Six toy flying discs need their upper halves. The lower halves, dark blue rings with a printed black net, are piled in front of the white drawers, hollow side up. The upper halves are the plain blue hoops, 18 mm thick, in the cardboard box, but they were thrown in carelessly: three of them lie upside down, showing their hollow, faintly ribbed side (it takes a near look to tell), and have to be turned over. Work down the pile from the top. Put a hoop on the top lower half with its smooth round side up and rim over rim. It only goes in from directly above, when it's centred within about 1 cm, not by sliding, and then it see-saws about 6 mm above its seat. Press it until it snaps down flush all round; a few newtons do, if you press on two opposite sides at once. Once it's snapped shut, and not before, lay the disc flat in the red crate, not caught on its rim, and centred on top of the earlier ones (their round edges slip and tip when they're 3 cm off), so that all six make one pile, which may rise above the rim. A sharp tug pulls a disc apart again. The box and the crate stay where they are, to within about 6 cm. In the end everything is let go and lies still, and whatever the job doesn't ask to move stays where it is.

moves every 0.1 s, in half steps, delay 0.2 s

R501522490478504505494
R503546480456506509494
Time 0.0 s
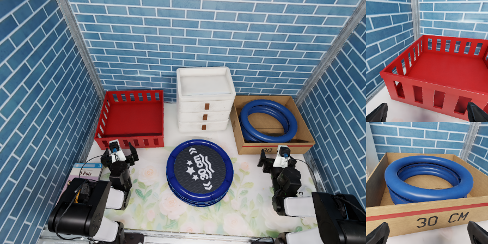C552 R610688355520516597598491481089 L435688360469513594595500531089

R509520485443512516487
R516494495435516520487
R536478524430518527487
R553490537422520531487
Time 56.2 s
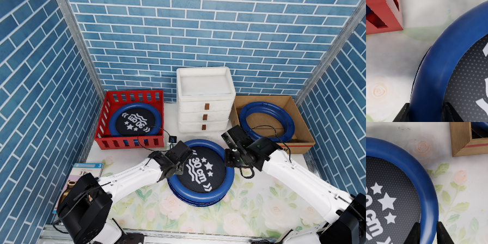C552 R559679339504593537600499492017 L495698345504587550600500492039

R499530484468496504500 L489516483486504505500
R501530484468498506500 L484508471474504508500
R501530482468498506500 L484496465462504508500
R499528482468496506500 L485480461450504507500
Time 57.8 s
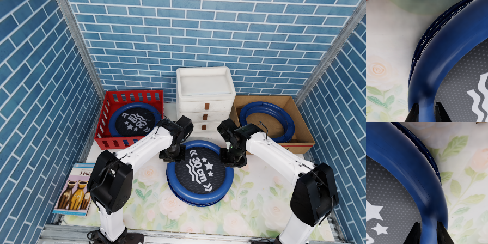C552 R558694341500600505600500492017 L496694346503600506600497494016

R507600478482500499500 L486602473480504507500
R500500500500500500500 L500500500500500500500
R500500500 L500500500500500500500
L500504498
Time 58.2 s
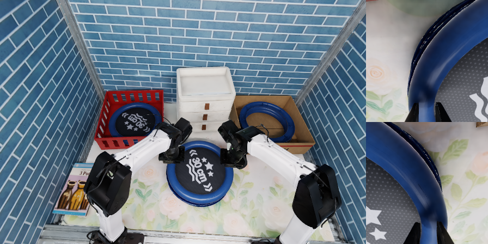C552 R558695342500600509600501491017 L496696346505600508600496493016

R500506498 L498508494
R502508496 L497508492
R502508496 L495508492
R505498486492498499500 L491506485490502505500
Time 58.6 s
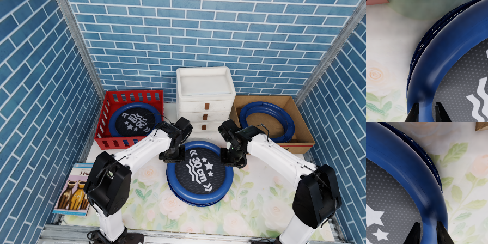C552 R558694343499600509600501491017 L496695347506599510600495493016

R510488475486498497500 L486504477486502507500
R527472482486498495540 L487498479490502507500
R542462493490498495540 L485492481497500508500
R572460525502502494523 L489484491516500505539
R598460552511508491500 L490474503536498504539
R623466578525510490500 L492466507558496498521
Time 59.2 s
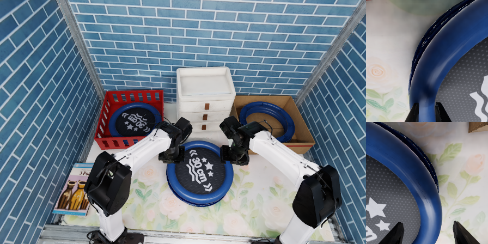C552 R560689343500600508600500491056 L495695346503600508600497494025

R633468596535510490500 L499456516574496495500
R639472605539510489500 L499460518576496493500
R638472611542510491500 L499466520574494493500
R638476613540508491500 L499476516558494494500
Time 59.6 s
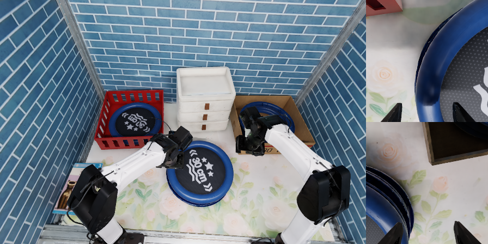C552 R580686355506598517598497482057 L493693343503595531600500492055

R636480617538508492500 L499482510546496495500
R636490621536506492500 L499484510530496496500
R636498619534506492500 L496490506518498497500
R636498615534506492500 L496490506512498497500
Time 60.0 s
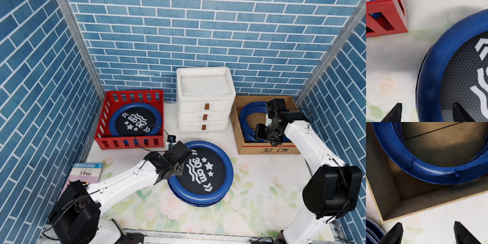C552 R606683373514592536595497470057 L493691342504584554600501491055

R634494615534508492500 L496494502508498499500
R623494610532506494500 L496494500506498500500
R615498603528504496500 L496494500506498500500
R592504584520500499500 L496494500
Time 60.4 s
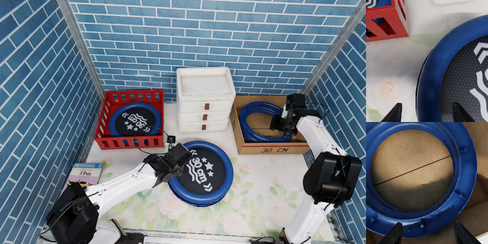C552 R630684389522586546592496462057 L493691343504582556600501491055

R573506567516498499500 L496494500
R545504547510496501500 L496494498
R526502534508496501500 L498496498
R509500521506494502500
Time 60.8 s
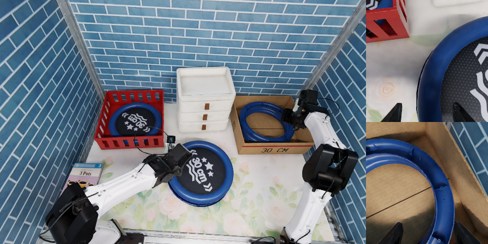C552 R644686399526582550591497458057 L493691343504582557600501492055

R503502512504496504500
R501504508502496504500
R501504508502496504500
R500506506502496504500
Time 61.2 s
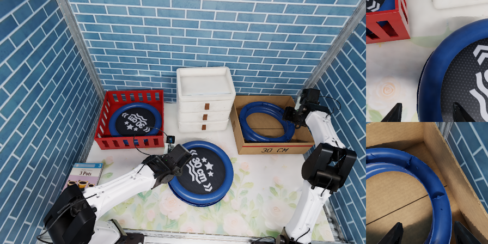C552 R646685402527581552591497458057 L493690343504581559600501492055

R500508504502496504500
R498508504
R500506504
R502506502
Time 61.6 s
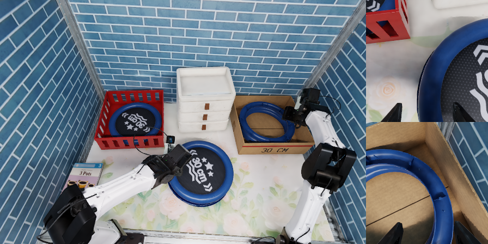C552 R645685402525581553591499459057 L493690343504581559600501492055

R502506500
hold
R500504498
hold
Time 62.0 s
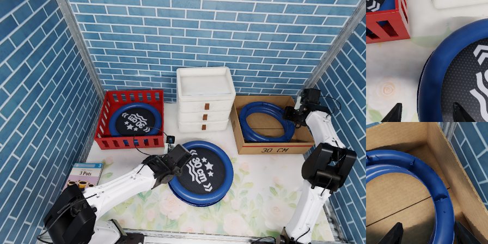C552 R645686403524581554592500460057 L493690343504581559600501492055

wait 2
L504502502500502496500
L508504503501502492500
L510512505503502486500
L514516507503502480500
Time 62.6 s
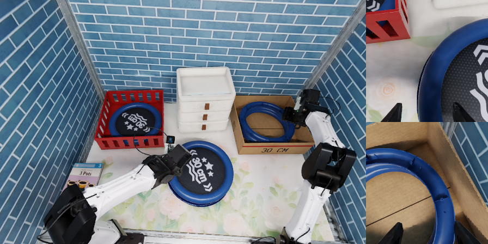C552 R645687402524581554592500460057 L493691343504581559600501492055

L514522507502504476500
L517524509502504474500
L513526509502502476500
L513524509503502478500
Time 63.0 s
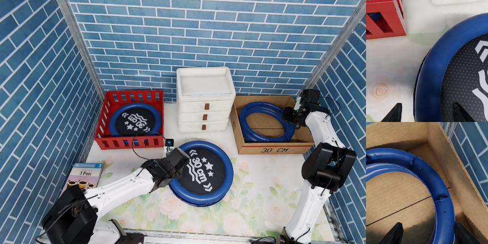C552 R645687402524581554592500460057 L493695342509580559600495492055

L513522509503502484500
L511520507503502488500
L508520505499502492500
L502524500
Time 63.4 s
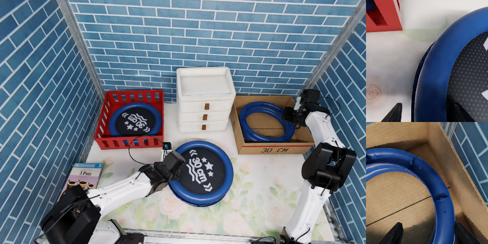C552 R645687402524581554592500460057 L493700343515578561599488492055

L498524496494502498460
L496524494492502501460
L491524491490502505463
L491524491488502505464
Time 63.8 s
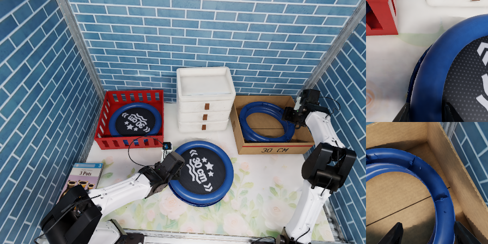C552 R645687402524581554592500460057 L494700344518576563598484491036

L491522491488502505464
L489520489488502507490
L489516489488502507490
L487512487486502507490
L487500485486502507490
L487488487486502507490
L491474489490502507490
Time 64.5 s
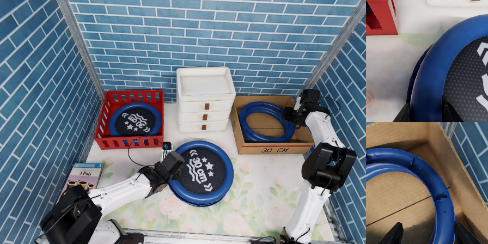C552 R645687402524581554592500460057 L494700344518576562598484491036

L493464490492502505490
L498462494
L504462500500502498490
L506466504
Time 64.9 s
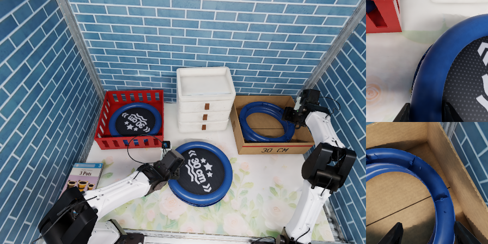C552 R645687402524581554592500460057 L492697342515580558599487492036

L509470507504502496490
L511472509504502496490
L513472509504502494490
L513472509504502494490
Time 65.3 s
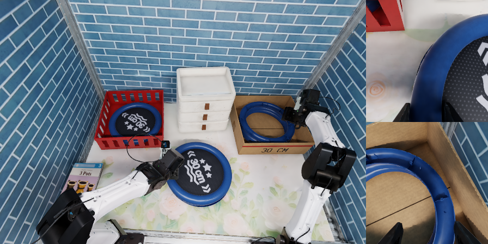C552 R645687402524581554592500460057 L492697342514581558599488493036

L513472509504502494490
L513474509506502494490
L513478511506502494490
L511484507506502494490
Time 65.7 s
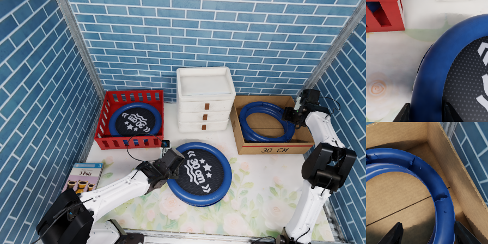C552 R645687402524581554592500460057 L492695342514581557599488492036

L509488507504502496490
L506492506
L504494506
L502496506
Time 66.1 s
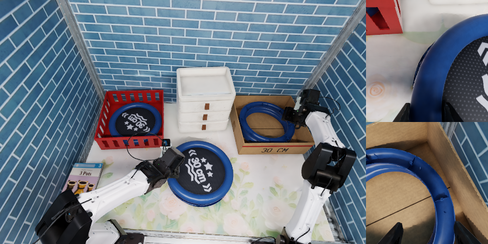C552 R645687402524581554592500460057 L493694342515580558599487491036

L502496504
hold
hold
hold
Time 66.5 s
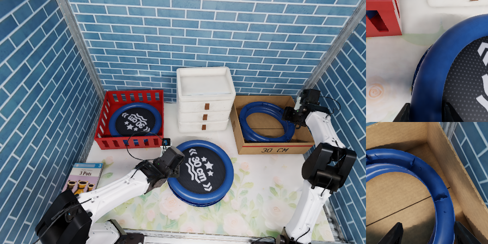C552 R645686402524581554592500460057 L493694343516579559599487491036

hold
R506502502502500500507 L498496496498500502490
R512504505506498498507 L493492492496500502490
R524516502508498497500 L481474489494498504490
R534524504510498497500 L467460486492498507490
R536532506512500495500 L443440488491494509490
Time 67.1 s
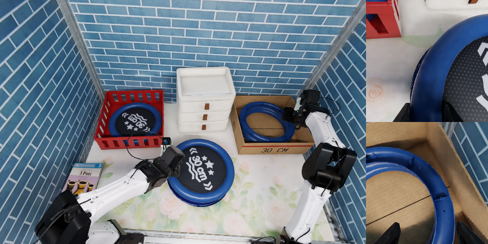C552 R646688401524581553592499460064 L493691343517579559599486491036

R533538508512500495500 L423430489491494509490
R521538511512498495500 L397432493490490507490
R515532513512496497500 L383442492490490507490
R509522515510496497500 L369462495490488507490
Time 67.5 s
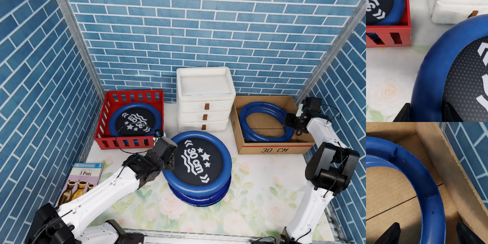C552 R651697399525581553591499458064 L484676345515577562599484496036

R509518513508498497500 L367476497490490507490
R507516514508498497500 L366486501490490505490
R505522510 L366486505492490503490
R505520508 L377486524494488500490
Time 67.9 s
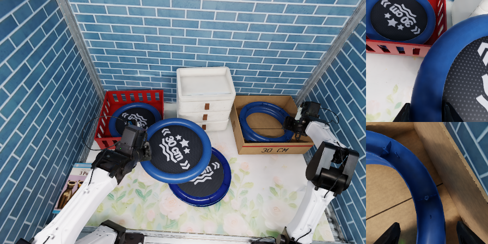C552 R652700399525580555591500459064 L463668347507576565598484509036

R507514508502498500500 L386488540498488498490
R507510510 L409502572498488498490
R505510510 L420516597496486496490
R505510510 L436526624498486496490
